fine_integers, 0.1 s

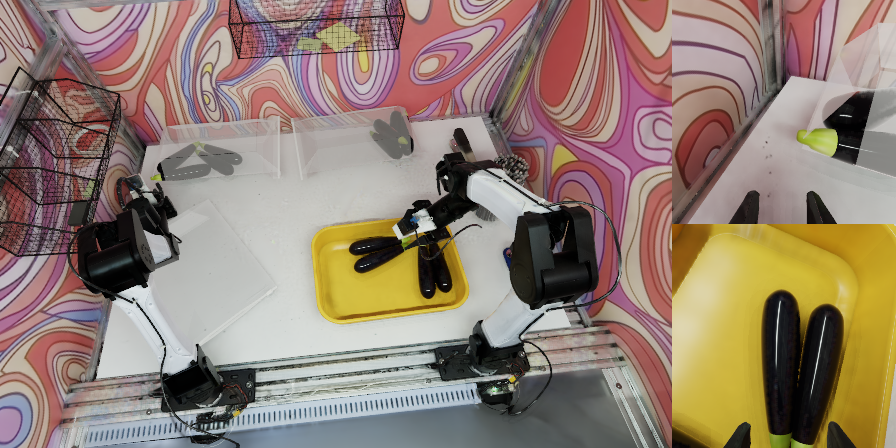R 274 -172 100, -8 65 -75, 92 33 19, 43. L 509 488 58, 91 34 -24, 35 -94 -2, 24. Camera -114 14 865, 50 -3 -86, -10 -99 -3
27427,-17197,10006,-14090,-21661,-7436,4302,50894,48775,5799,-22675,-3948,-17757,2413

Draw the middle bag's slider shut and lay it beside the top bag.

27423,-17200,10002,-14092,-21662,-7433,4370,51463,48984,6807,-22449,-3769,-18250,2458
